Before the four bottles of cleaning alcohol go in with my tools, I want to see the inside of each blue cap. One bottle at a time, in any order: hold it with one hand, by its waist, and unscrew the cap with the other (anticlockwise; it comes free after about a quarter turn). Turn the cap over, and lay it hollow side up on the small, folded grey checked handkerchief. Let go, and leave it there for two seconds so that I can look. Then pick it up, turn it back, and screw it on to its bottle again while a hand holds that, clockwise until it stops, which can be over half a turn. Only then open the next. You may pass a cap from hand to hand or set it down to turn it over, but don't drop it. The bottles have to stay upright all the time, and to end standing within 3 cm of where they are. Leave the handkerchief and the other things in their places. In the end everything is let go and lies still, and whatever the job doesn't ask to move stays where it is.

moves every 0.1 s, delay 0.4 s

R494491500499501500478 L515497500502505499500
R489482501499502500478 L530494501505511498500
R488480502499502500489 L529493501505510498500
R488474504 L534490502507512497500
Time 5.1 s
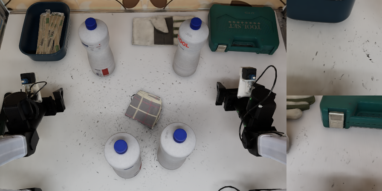C566 R569697350491543590600500510091 L416700341501554584600491504091

R490477502498504500500 L537488503508513496500
R489480500497504500500 L538488502508514496500
R488476501497505501500 L541489502508515495500
R488476500497506501500 L542488503509515495500
R489477500497506500500 L542488503509515495500
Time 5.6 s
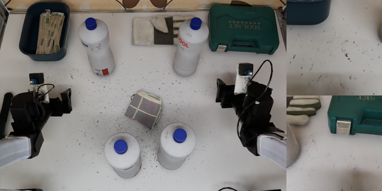C566 R564691351491544589599500510069 L426699342512550586599490492091

R489475500497506500500 L544486503509516495500
R489474500496506500500 L545484505510516495500
R489473500497506500500 L545482506511517495500
R488472500497506500500 L547480509512517494500
R489473499497506500500 L547476512513517494500
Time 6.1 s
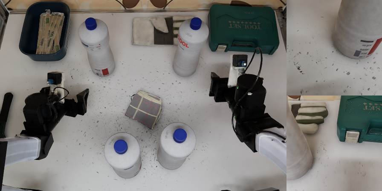C566 R558683352493546589600500508069 L441697343529544585596488474091

R489474500497506500500 L548476512513517494500
R489474500497506500500 L548476512513518494500
R489475501496506500500 L548477511512518494500
R489478501496506499500 L547479510511518494500
R489481503495506499500 L547479511512518494500
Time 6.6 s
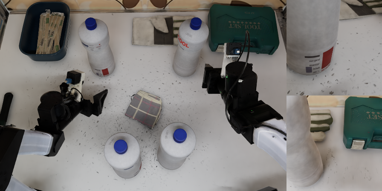C566 R552673353496549587600500504069 L458695345548535581588486454091

R489484503495506499500 L547481512512519495500
R489483503495506499500 L545483513511518495500
R489483504495506499500 L544483513511518495500
R489482505496506498500 L544484513511518495500
R491485505496506498500 L542486512510518496500
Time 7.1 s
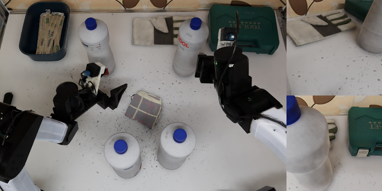C566 R545661355499550586600501501069 L475690350566523572575487435091

R491486506496506498500 L542487513510518496500
R492487507495506499500 L542488514510518496500
R492488507496505499500 L537491513508516497500
R493491507496505499500 L535494512507515497500
R494494506496504498500 L531495510506514498500
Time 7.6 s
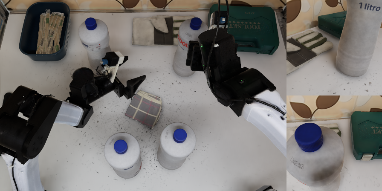C566 R539653358503554584600500497069 L491685358580511559560491421091

R495494507497504498500 L529498510504513498500
R497496505498504498500 L522502506502510499500
R498498504498503499500 L519504504501508499500
R498499504498503499500 L516505503500507500500
R498499505 L516505504500506500500
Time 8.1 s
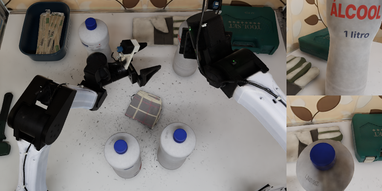C566 R535649362506557582600500493069 L505680366589501545545497411091

R499499505 L514505503500505500500
R500499505 L512505503499504500500
R500498505 L511506502499504500500
R500497506 L511506503499504499500
R500497506 L511505503499504499500
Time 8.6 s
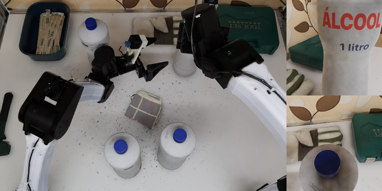C566 R534648365508559580600499491069 L511679369593497538538501407091

R501498504 L509506502499503500500
R502498503 L506505500
R502499502 L505504499
R502499502 L504505500
R502499502 L504505500
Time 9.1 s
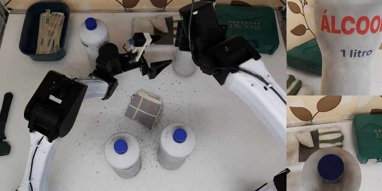C566 R533648366508559580600499491069 L514679371593496535535501407091

R502499501 L504504500
R502499501 L503505499
R502499500 L502504499
L501503500
hold
hold
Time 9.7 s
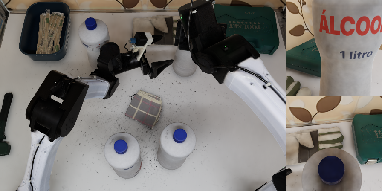C566 R533648366509559580600498490069 L515680371594496534534501406091

hold
hold
R499502505498500500500 L514498498500500497500
R498503510 L528496496501500495500
R498507514497500500500 L537496500502500494500
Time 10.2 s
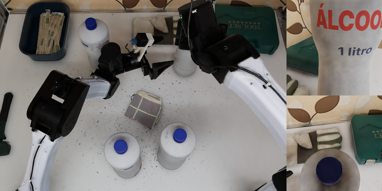C566 R534648366510559580599498490069 L515681371594497534534500406091

R499511512497500500500 L535495504502499494500
R499512510 L526494511502497494500
R498509507 L515494513502495495500
R498507508 L511496512501496496500
R498505509499498502500 L510497509501496497500
R498504510500498502500 L511498507501497497500
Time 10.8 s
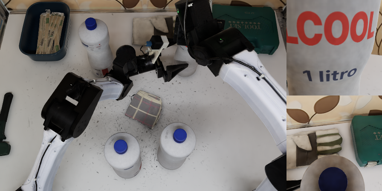C566 R533650371512561579599497488069 L530681369595492529529500404091

R497504510500498502500 L510499506500497498500
R496504509500497502500 L508500507500497498500
R496503509500497502500 L506500507499497498500
R496502510501497502500 L506501507499497499500
R496502509501497502500 L506501507499497499500
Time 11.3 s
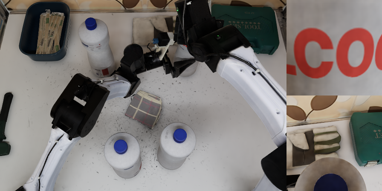C566 R534653373512562577599496487069 L534680372595487530531501405091

R496500507501497501500 L504501506499497499500
R496499506501497501500 L501502505
R496498505501497501500 L499503504
R496498504501497501500 L499502504
R496499504501497501500 L499502504
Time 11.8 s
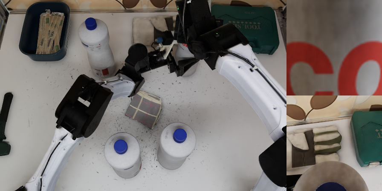C566 R534655375512563577599497487069 L537679374594486530531501405091

R496499504501497501500 L499502504
R497499503 L499502503
R498500502 L499501502
R498500501
hold
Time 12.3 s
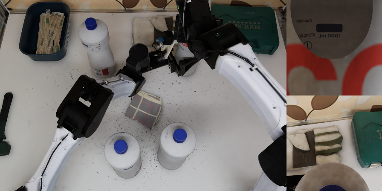C566 R534655375510563577599498488069 L537680374594486532532500405091

hold
hold
hold
hold
R500500500500500500460 L500500499500500500469
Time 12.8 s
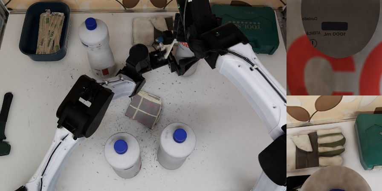C566 R533655376509562578599498490069 L537680375593486533533500406091

R500500500500500500460 L500500499500500500469
R500500500500500500464 L500500500500500500482
R500503498499500500482 L500500499501501501483
R500503498499500500484 L500500499501500501484
R500503499499500500484
R500503499499500500484
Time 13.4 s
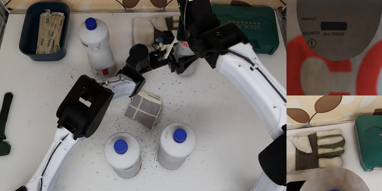C566 R533654376509562578599499489031 L537680375593486533534499406077

R500498498499498500490 L500490499500501500490
R500493498499495500490 L500481498
R499491495499487500490 L500479495500503501490
R499490492500480499490 L500478493500504501490
R498489486500474499490 L500476488501505500490
R496488481501470499490 L500475482501506499490
R495488476501469499490 L499475477501507499490
R495489473501468498490 L500475473501508498490
R495489470501469498490 L500475471501509497490
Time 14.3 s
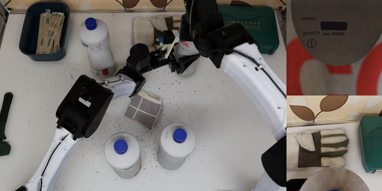C566 R533654376501563578600500499030 L537680375593487534534499406077

R495489469502469498490 L500475470501509497490
R496489468502469499490 L500475469500509497490
R497488468502469499490 L501475469500509497490
R497488470502469500490 L501475470500509496490
R497488471503469500490 L501475472500509496490
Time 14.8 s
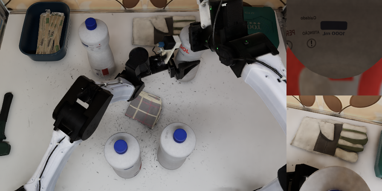C566 R532654369472564572594501535030 L537680368595489531531501405077

R497488475504470500490 L501474475500509496490
R498487477504470500490 L501474478500510496490
R499487481503470500490 L502474482500510496490
R498486486502470501490 L501474486500509496490
R496486490503470502490 L499474491500508496490
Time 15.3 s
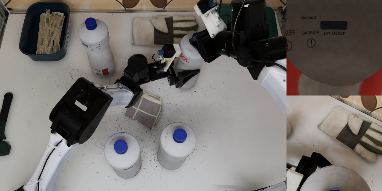C566 R532654361448564557575502566030 L537680360596490526526501404077

R496486490503470502490 L498474492501508496490
R496487490503470502490 L499474492501509496490
R497487489503469503490 L500474491502510496490
R497487489503469503490 L501474491502510496490
R498488487503469504490 L501475491504510496490
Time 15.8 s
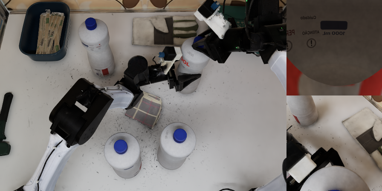C566 R532653358432564536549503587030 L538680357597490521521499402077

R498485486503478506490 L501480492505509495490
R499483485502486509490 L501484492506508495490
R499478485502493514490 L501488491506507495490
R498473488501496518490 L501492493505505495490
R489473485494498521490 L502494494504504496490
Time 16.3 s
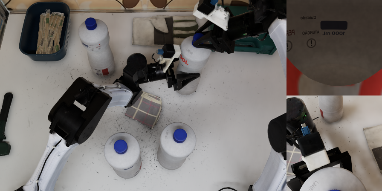C566 R531651359424563514519501598030 L537680358598491518517495402077

R481473481489500521490 L503496495503504496490
R480474481488500518490 L503496496502503497490
R480475480489501515490 L503497497502503497490
R480475481491500513490 L503497498501502498490
R480478480492500511490 L503497498
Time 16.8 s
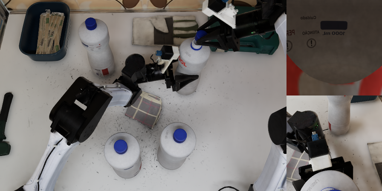C566 R531647357414551509513504599030 L537680356598488513513498401077

R483479483493500510490 L503498498
R485481483494500509490 L503498498
R486482484494500509490 L503498498
R486482484494500509490 L503499498
R486481485495499508490 L502499498
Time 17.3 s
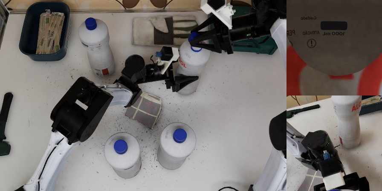C566 R526645354410543506514516598030 L537680356598487512512500401077

R489481487497499507490 L501499498
R492482488498499506490 L501499498
R494484487499499505490 L501499498
R495484487499498504490 L501499499
R495484487499498504490
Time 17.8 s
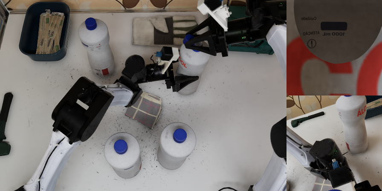C566 R523644352408538505515524596030 L537680356598486511511500401077

R495484487499498504490
R495485488500498503490
R497489491
R498496495
R500502499
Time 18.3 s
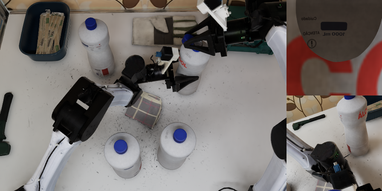C566 R522643352407536505515525596030 L537680356598486511511500401077

R500503501
R500503502
R500503502
R500503502
R500503502
